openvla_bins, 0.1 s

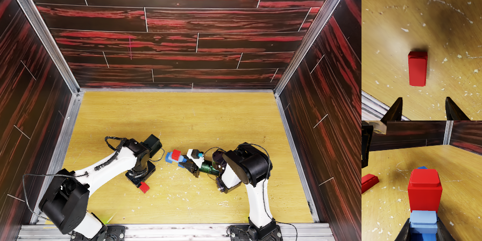R 8 179 983, -93 -19 33, 34 -78 52, 31. L -156 240 896, -5 59 81, 65 -59 48, 49. Camera 970, 3 -54 -84

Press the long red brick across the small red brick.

128 128 128 128 128 128 0 127 130 129 128 128 129 138
